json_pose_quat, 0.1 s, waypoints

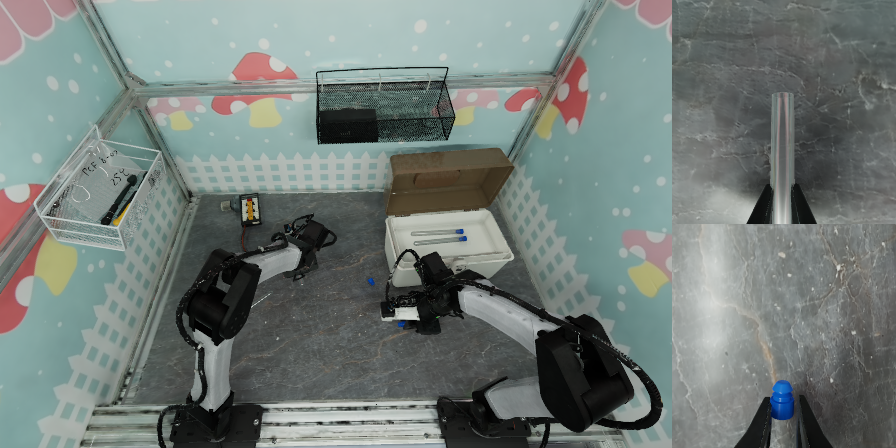R 212 -155 59, 2 37 -93, 100 3 4, 14. L 414 151 27, 43 23 -87, 33 -94 -8, 13. Camera -108 29 884, 62 0 -78, -1 -100 -1
{"right": {"position": [0.212, -0.155, 0.059], "rotation": [0.120, -0.680, -0.709, -0.143], "gripper": 0.014}, "left": {"position": [0.414, 0.151, 0.027], "rotation": [0.079, -0.955, -0.155, -0.240], "gripper": 0.013}}

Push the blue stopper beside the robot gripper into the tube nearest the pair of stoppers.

{"right": {"position": [0.216, -0.145, 0.078], "rotation": [0.103, -0.646, -0.736, -0.174], "gripper": 0.000}, "left": {"position": [0.384, 0.132, 0.077], "rotation": [0.021, -0.953, -0.110, -0.280], "gripper": 0.000}}
